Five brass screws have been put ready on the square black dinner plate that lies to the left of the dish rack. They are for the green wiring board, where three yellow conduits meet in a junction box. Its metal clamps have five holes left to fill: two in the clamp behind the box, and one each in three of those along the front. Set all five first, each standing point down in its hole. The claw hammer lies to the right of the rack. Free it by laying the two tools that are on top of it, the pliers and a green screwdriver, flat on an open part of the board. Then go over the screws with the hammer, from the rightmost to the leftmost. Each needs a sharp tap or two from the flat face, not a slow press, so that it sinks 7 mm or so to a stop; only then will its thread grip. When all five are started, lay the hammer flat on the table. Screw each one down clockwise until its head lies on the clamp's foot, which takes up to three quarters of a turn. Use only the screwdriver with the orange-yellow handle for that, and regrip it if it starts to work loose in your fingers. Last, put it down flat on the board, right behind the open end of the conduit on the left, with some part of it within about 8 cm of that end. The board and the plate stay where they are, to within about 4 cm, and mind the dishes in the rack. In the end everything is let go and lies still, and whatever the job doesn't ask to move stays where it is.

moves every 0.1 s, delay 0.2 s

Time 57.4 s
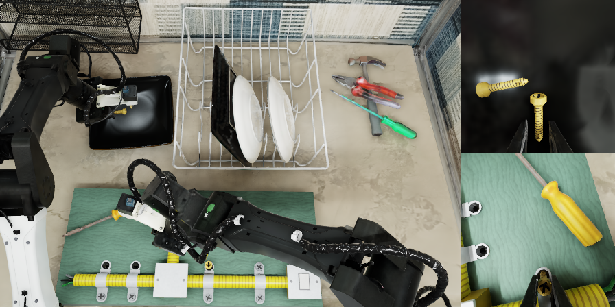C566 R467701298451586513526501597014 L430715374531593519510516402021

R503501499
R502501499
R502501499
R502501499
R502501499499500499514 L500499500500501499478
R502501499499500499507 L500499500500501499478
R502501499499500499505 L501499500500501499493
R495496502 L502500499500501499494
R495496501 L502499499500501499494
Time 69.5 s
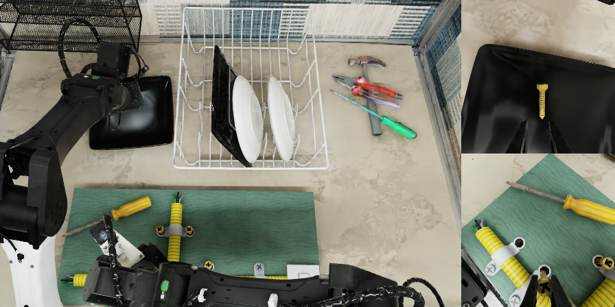C566 R455694280458581541571502570015 L439707378493588547595492529021

L501498501
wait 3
R500498499
R501496499501500499490
R502498499
R502500500501500498490
hold
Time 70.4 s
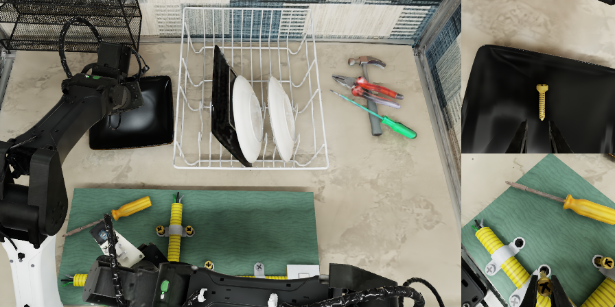C566 R456694280458581541571501570015 L439707379493588548595492529021

hold
hold
hold
hold
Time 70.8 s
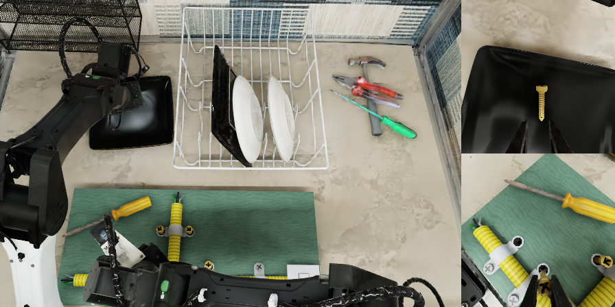C566 R456694280459581541572500570015 L440707379493587548595492529021

R498498500
R498498500
R498499500
R499501499
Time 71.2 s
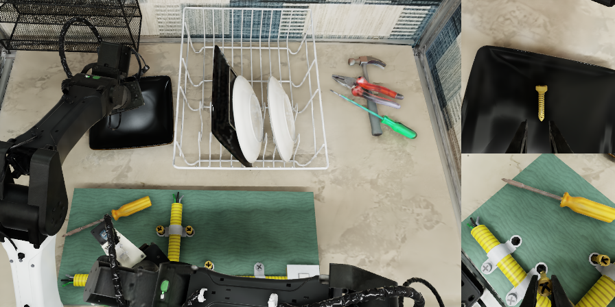C566 R456693281460581542572500570015 L440707379493587548595492529021

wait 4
R498499498
R498497497501500501490
R498499497
R499502498501500499490
R499503500
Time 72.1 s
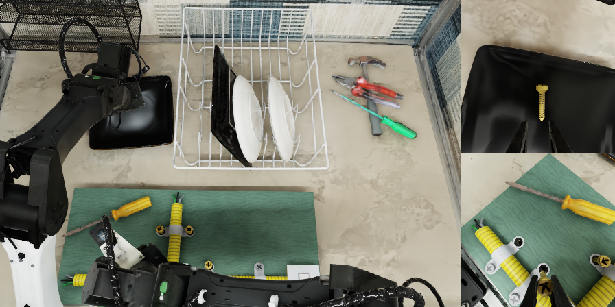C566 R456693280459581542571500570015 L440707379493588548595492529021

R500503501
R500503501
R500504501
R500504501
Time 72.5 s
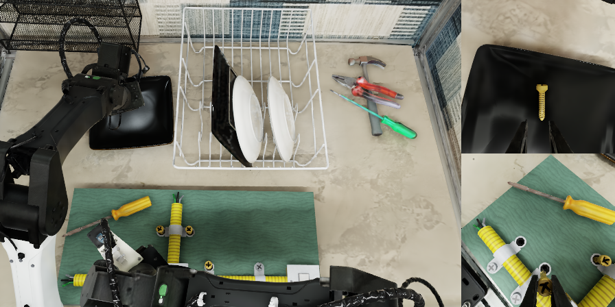C566 R455693280459581543571499570015 L440707379493588548595492529021

R500504501
R501504501
R501502501
hold
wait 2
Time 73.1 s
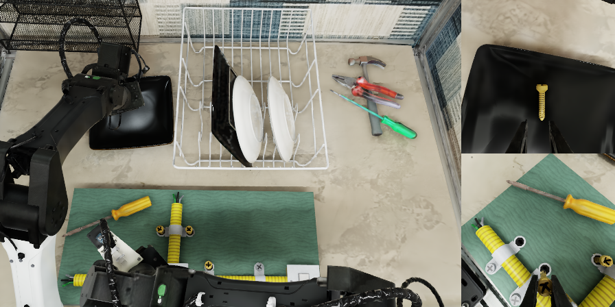C566 R456693280460581542571499570015 L440707379493587548595492529021

R500504501 L502508503
R500507501499501499490 L504516505
R500511500499500498490 L504520507
R500512500499500497490 L503525508
R501512500 L500529507
R501511500499500498490 L499529508
R501511500499501498490 L499521507
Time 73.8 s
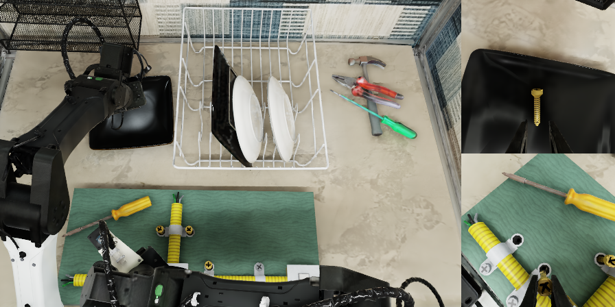C566 R456697279462583542571497570015 L441711380493587549596492528021

R501513500499501497490 L499513507
R501514500499500497490 L499507507
R502516499498500497490 L499506507
R503514497498500497490 L499507507
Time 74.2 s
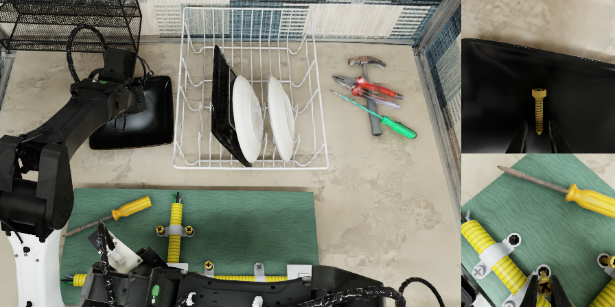C566 R456700280464583543571494570015 L441713380493588548596492528021

R503511497498500498490 L499507506
R503507497 L499506506
R503506497 L498504504
R503506497 L499501503
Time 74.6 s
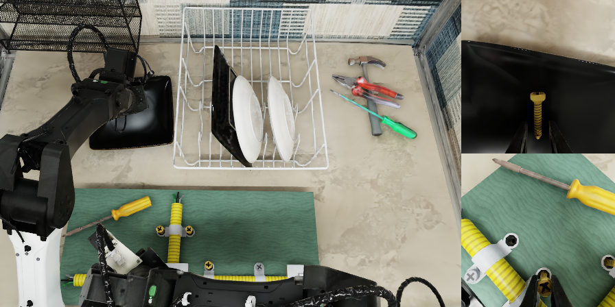C566 R456701280465583543571494570015 L441715381493588548596492528021

R503506497
R503506497
R503505497
R503505498
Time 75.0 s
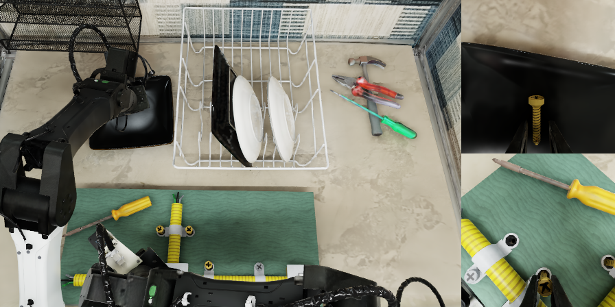C566 R456701280465583543572494569015 L441715382493587548596492528021

R503505498
R503505498
R503505498
R503504498
R503504498
R503503498
R503503498
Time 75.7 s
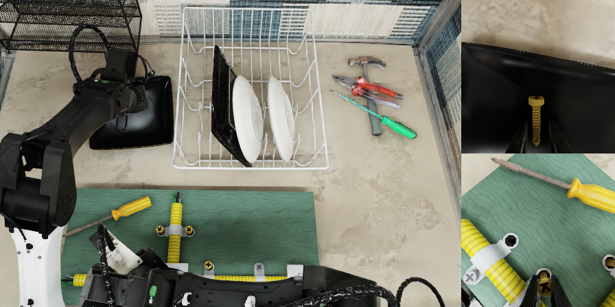C566 R456702280465583543572495569015 L441715382493587548596492528021

R503502499
R503502499
R503502499
R503502499
R503502499
R502502499
R502502499
R502501499
hold
R501501499500499499514 L500500500500500500479
R501501499500499499507 L500500500500500500479
R500501500500499499505 L500500500500500500492
R498500499 L499500499500500500494
R498499500 L500500499500500500494
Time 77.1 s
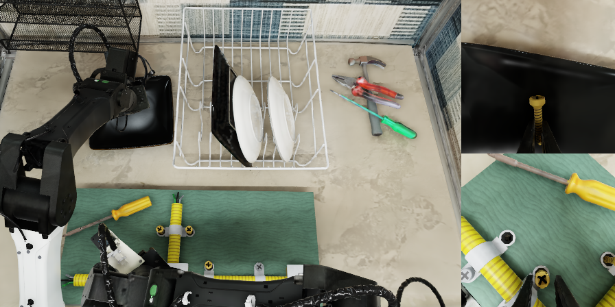C566 R457702280467584543572493569021 L441715382493587548596492528007

L500500499500500500494
hold
hold
hold
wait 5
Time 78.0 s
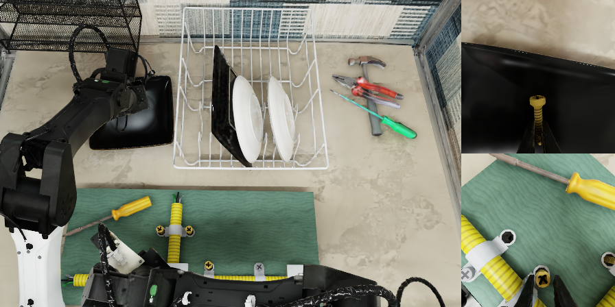C566 R457702280467584542571493570021 L441715382493587548596492528007

hold
R500485501 L500496500
R501471503 L499491500
R511455519496490508500 L499486500
R519441536493480517500 L500481499
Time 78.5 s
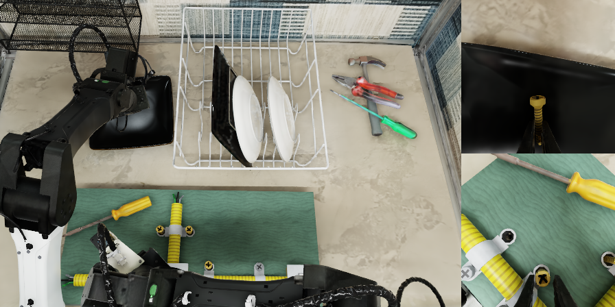C566 R457701279468586539569493572021 L441715382493587548596492528007

R528427554491472526505 L501466488501501500494
R524412565492467534505 L501452478
R516408562493462538505 L500442457514508502494
R515415552494457538500 L501438442526514505494
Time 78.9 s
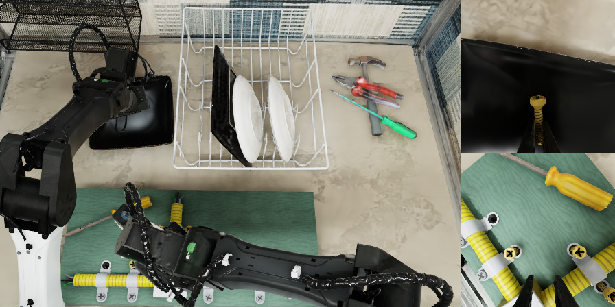C566 R471688296450585515554516583026 L440711377493588547596493528007

R499424540494455536500 L505442433536520508494
R485432532494454535500 L510439446544523509494
R466457514495461528500 L514436456549524509494
R457478495495469521500 L515434457550523509494
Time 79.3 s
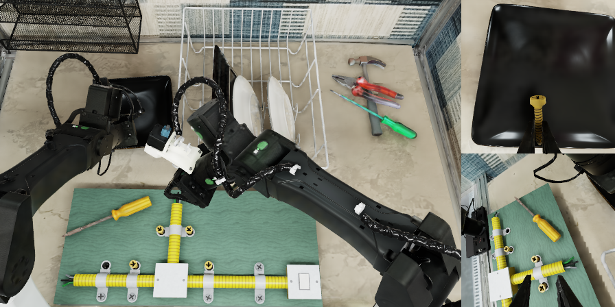C566 R471669317425565485513537592027 L440702348499576565600494508007

R471486485497480514500 L519432454548521508494
R484482488500489510500 L523431451544519507494
R495477494503495508500 L526432448541517506494
R497476502505499507500 L527436444538515505494
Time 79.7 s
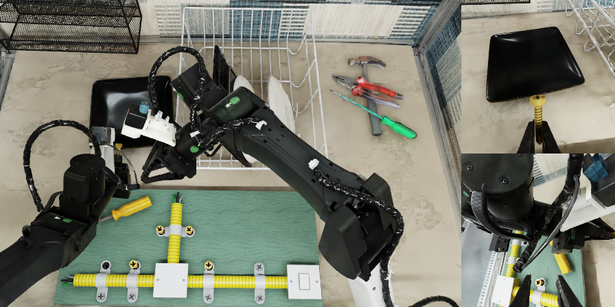C566 R463671313425555464491545589027 L445693330512551585599502485007

R497478504506500507500 L521448449532511504494
R497480505506500506500 L515459456526507504494
R497481505506500506500 L504474477517501504494
R498482505506500505500 L497485491509497503494
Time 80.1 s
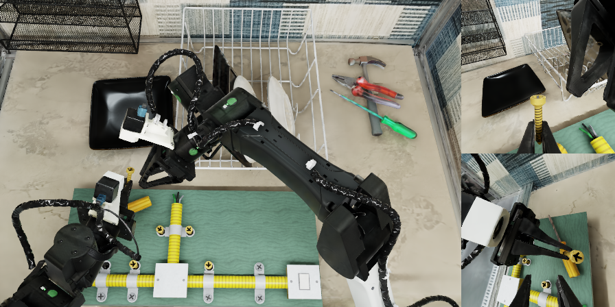C566 R463669313424553463488545588027 L456676310531518593593513467007

R499486504504501504500 L493492501505496503494
R501489502503501502500 L494495502503496502494
R501492501 L496496501502498501494
R501496500 L497496501
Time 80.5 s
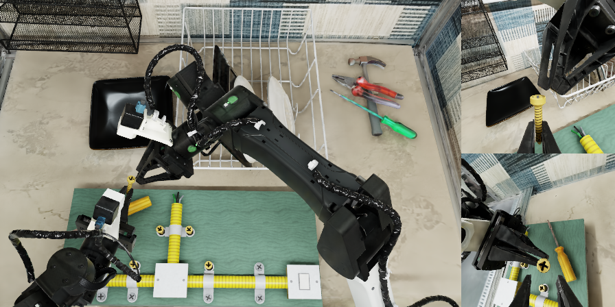C566 R462666314422552464487542590027 L456674309529514595593517469007

L498496501
R501502500 L499496501
R500502500 L499496500
R500503500 L499496500
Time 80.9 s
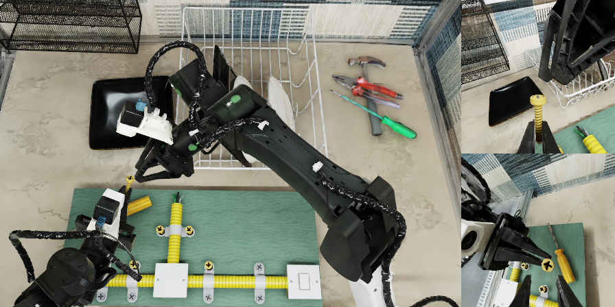C566 R462665314422551465486540590027 L455674309528514595594518470007

R501503500 L500497501
R501502501
R501502501
R500502500 L500497500
R500502500 L500497500
R500502500 L501498500
R501502501
R501502501
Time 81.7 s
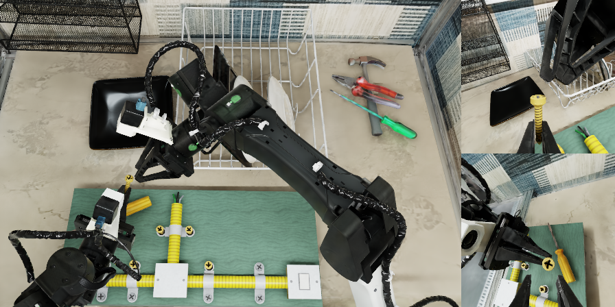C566 R462665314422551465487541590027 L455674309528514595594518470007

R501502500 L501498500
R500502500
hold
R495505499499500500500
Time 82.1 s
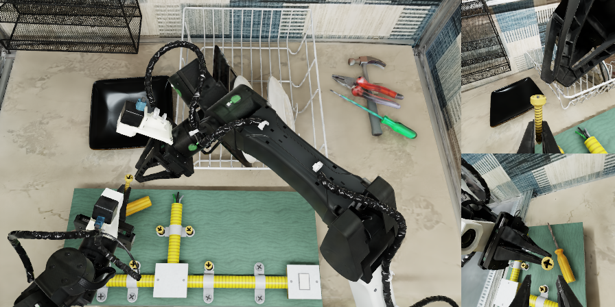C566 R462665314422552465487541590027 L455673309528513595594518470007

R490508499498499501500
R488510498
R485512497
R483515495
R483518494
R487519497
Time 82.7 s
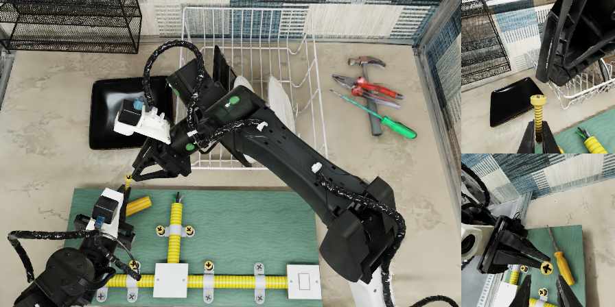C566 R459664313421550466486540591027 L455673309528513595594518470007

R490521499497499498500
R493522501497500497500
R494522501497500497500
R494521501497500498500
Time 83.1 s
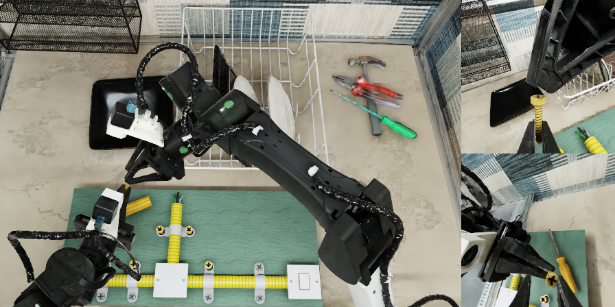C566 R458663312420550466486540591027 L455673309528513595594518470007

R494521500497499498500
R495519499497499498500
R497513499
R499504498
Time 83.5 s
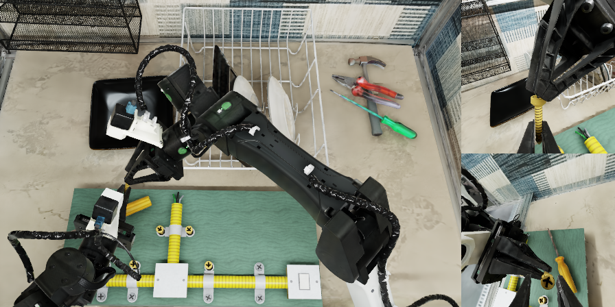C566 R457668313421550465487542590027 L455673309528513595594518470007

R500497499
R500496499
R500496499
R501496499
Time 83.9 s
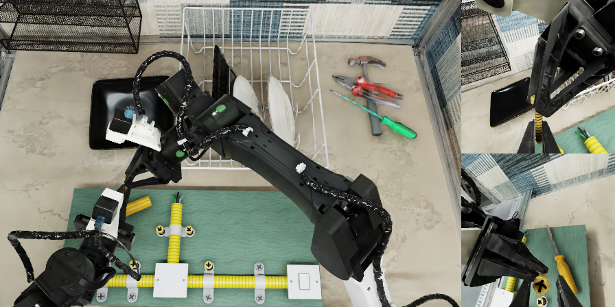C566 R456670313422551464487542590027 L455673309528513595594518470007

R501496499
R501497499
R501497499
R501497499
R501497499
R501497499500500500473
R500497499500500500473
R501498502501501500487
R501498502501501500487
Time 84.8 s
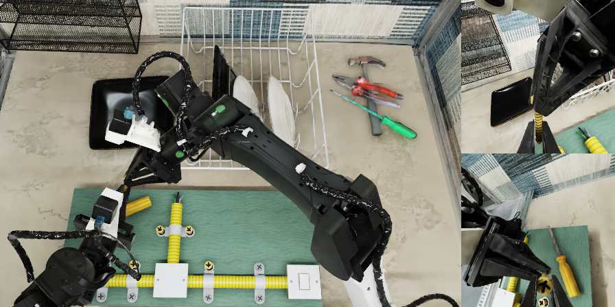C566 R456669312422550463486543589015 L455673309527513595594518471007

R501498502501501500487
R501498501
R501498501
R501498501
R501498501
R501498501
R500498501
R500499501
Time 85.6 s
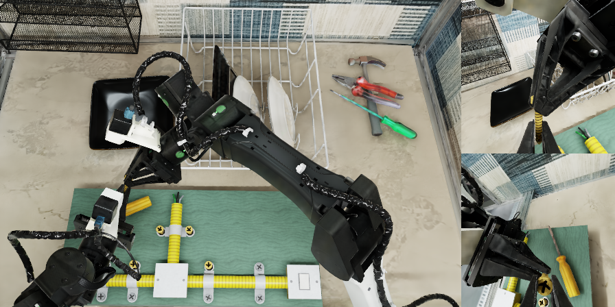C566 R456669312422550464486543589015 L455673309527513595594518470007

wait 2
L499501500500499500516
L499501500500499500516
L499500500501499500513
hold
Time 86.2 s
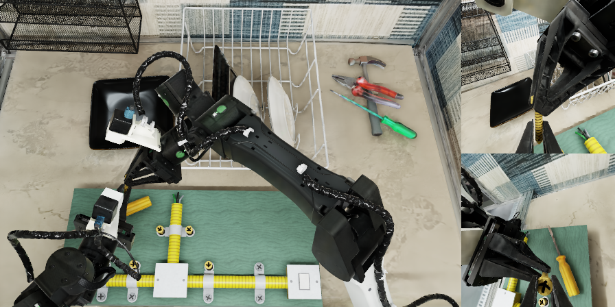C566 R456669312422551465487542590015 L455673309528513595594518470021

hold
L499502500
L499504499
L499504499
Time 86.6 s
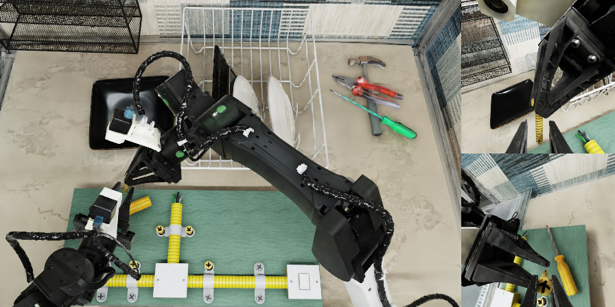C566 R456669313422551465487542590015 L455672310527511596594517471021

L495511489
L489517479
R511502497507497497490 L468521485490494500505
R523506495513494494490 L449523497480487500505
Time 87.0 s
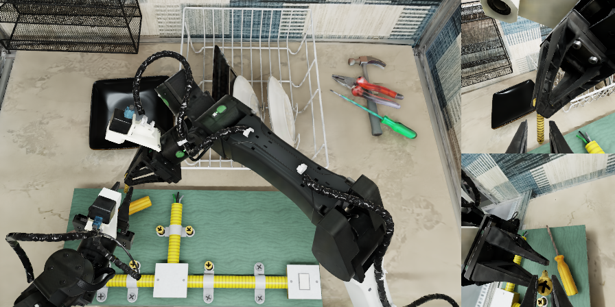C566 R456669313422551465487542590015 L454671307528509596594516471021

R516517478522491489490 L430526514468479500510
R504529463529490486490 L425527519461478497508
R480539450529490485490 L426524520459480492511
R459542442527490486490 L432526519458482488507
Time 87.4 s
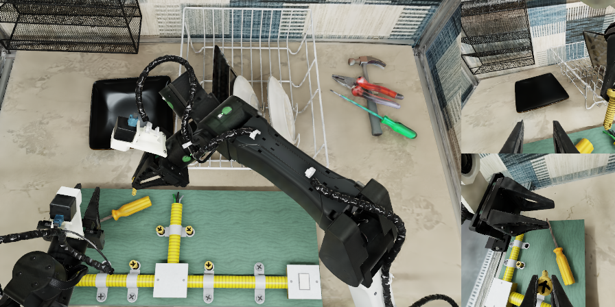C566 R461671308427561469485529594015 L430670311501522598599511497033

R447542448526492489490 L446524515463487486508
R447544456525496490490 L457518512469489486505
R459553476519500491490 L481512503481496490500
R470559492514503492490 L497508497489500493500
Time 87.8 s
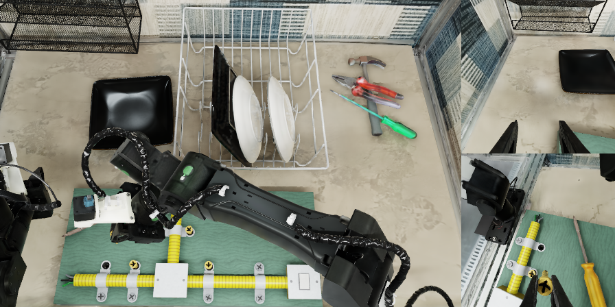C566 R446680281439575476469505595015 L404675319481560578598503522043

R482544507509505495490 L506507492494502495500
R491530515506506497490 L505506493495502496500
R494520512504504498490 L504503495497501497500
R495519509502503497490 L503501496498501497500
